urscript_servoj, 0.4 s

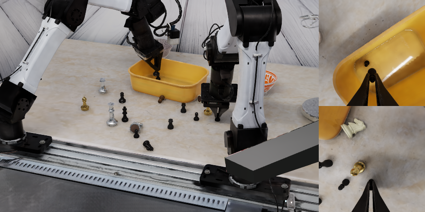R joints 24 94 45 -22 3 10, 305 -176 26, 34 9 -94, 25 -97 0, 8. L joints -24 135 114 -49 7 18, 486 69 60, 26 -24 -93, -69 -73 -1, 11. Camera -965 -406 731, 84 27 -47, 30 -95 0
servoj([0.4261, 1.6415, 0.7889, -0.3761, 0.0488, 0.1709]) # right
rq_move(233) # right
servoj([-0.4201, 2.3620, 1.9852, -0.8472, 0.1214, 0.3221]) # left
rq_move(227) # left

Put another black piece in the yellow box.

rq_move(255) # right
servoj([-0.4248, 2.3774, 1.9333, -0.7973, 0.1353, 0.3403]) # left
rq_move(255) # left
